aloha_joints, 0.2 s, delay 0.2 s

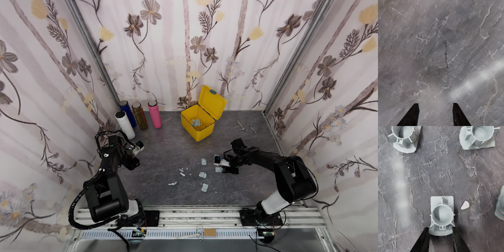R joints 16 92 46 -33 -24 -65, 251 -158 19, 3 43 -90, 99 -10 -1, 28. L joints 23 81 52 -49 17 54, 268 362 78, 28 -19 -94, -57 -82 0, 41. Camera -131 62 897, 63 -1 -77, -1 -100 1
[0.395, 1.419, 0.907, -0.860, 0.302, 0.940, 0.41, 0.287, 1.614, 0.801, -0.581, -0.414, -1.135, 0.28]

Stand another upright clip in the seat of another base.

[0.395, 1.419, 0.907, -0.860, 0.302, 0.940, 0.41, 0.283, 1.617, 0.801, -0.566, -0.426, -1.146, 0.23]
